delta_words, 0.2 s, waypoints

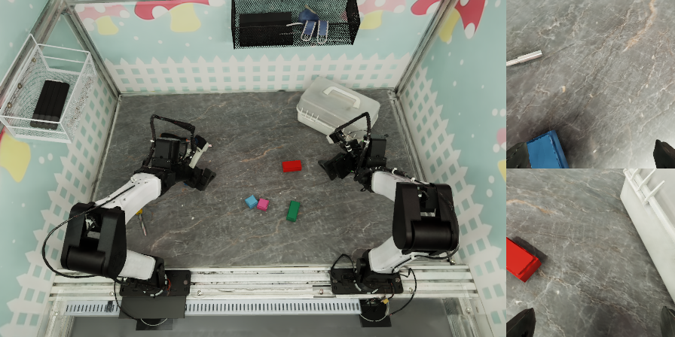R 245 869 553, -44 59 67, 78 -12 61, 92. L -185 865 503, 40 75 53, 81 -3 -58, 92. Camera 948, -2 86 50, 100 2 0

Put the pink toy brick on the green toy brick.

R left 34 down 6 near 7 tipnear 6 ccw 15 tipright 1 L right 29 down 6 near 19 tipnear 6 cw 12 tipleft 6
